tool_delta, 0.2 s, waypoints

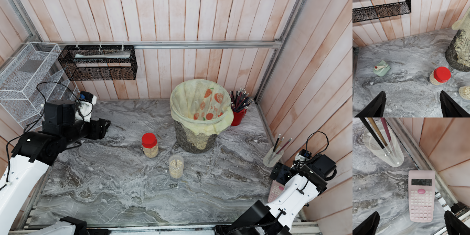R 432 743 303, 24 87 43, 85 3 -53, 93. L -287 551 440, 19 59 78, 97 1 -24, 75. Camera 885, 0 77 64, 100 1 0

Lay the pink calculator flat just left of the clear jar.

R451524551494504501501 L500500500499500500499
